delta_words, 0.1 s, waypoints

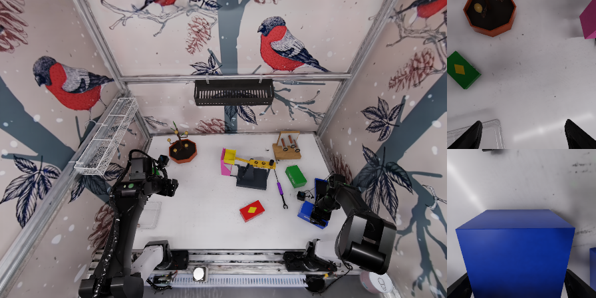R 411 854 308, -7 100 5, 52 0 85, 89. L -255 683 379, 15 82 55, 96 0 -26, 82. Camera 899, -2 77 64, 100 2 0

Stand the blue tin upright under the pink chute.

R down 1 ccw 1 close 2 L left 1 cw 1
